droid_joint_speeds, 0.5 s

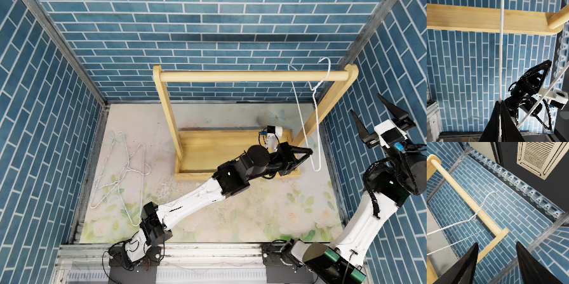R joints -40 80 91 32 -70 -5, 329 -385 570, 81 53 24, 24 -67 70, 59. L joints -62 124 128 -2 11 -94, 270 -281 422, 28 -96 4, 4 5 100, 3. Camera 0 0 1038, 44 -1 -90, -1 -100 1

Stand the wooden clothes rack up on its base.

[0.00, 0.00, 0.00, 0.00, 0.00, 0.00, 0.38, 0.09, 0.06, -0.14, 0.19, 0.10, 0.00, 1.00]
